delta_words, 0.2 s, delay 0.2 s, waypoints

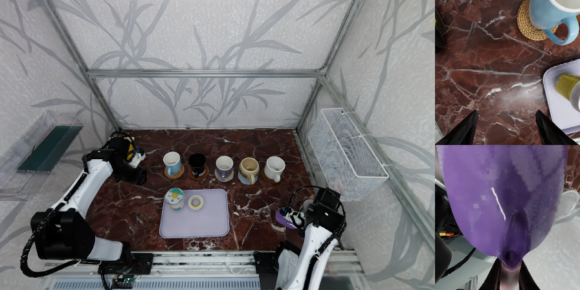R 343 734 197, 30 95 9, 58 -26 77, 21. L -353 732 415, 6 97 24, 97 0 -25, 71. Camera 883, 0 77 64, 100 0 0

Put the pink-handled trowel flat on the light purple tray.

R left 28 down 5 away 42 ccw 5 close 6 L up 1 tipaway 0
